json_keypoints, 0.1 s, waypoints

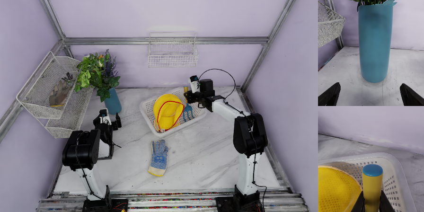R 564 -116 146, 72 43 -55, 41 -90 -18, 21. L 444 343 105, 98 13 -12, 13 -99 -1, 93. Camera -126 63 877, 64 -1 -77, -2 -100 0
{"right": {"points": [477.8, -168.2, 212.1, 555.4, -97.7, 150.2, 572.2, -134.9, 142.8]}, "left": {"points": [325.8, 327.6, 119.5, 451.2, 287.5, 104.1, 436.5, 399.3, 105.7]}}

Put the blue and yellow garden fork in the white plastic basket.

{"right": {"points": [496.6, -163.2, 215.4, 575.2, -107.4, 143.2, 582.4, -125.7, 139.7]}, "left": {"points": [334.3, 328.6, 126.9, 458.8, 283.1, 122.7, 448.8, 395.4, 123.1]}}
